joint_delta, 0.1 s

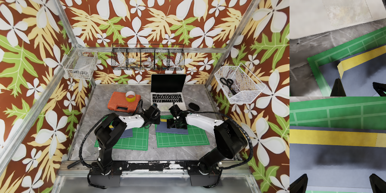R joints 29 93 53 -39 6 31, 274 -167 36, 22 0 -98, -4 -100 -1, 94. L joints -45 108 62 -2 2 -32, 327 -37 51, 42 -50 -76, -34 -86 37, 0. Camera -115 68 878, 63 -1 -78, 0 -100 1

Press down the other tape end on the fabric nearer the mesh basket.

R497505502498501502500 L500504504495506500500
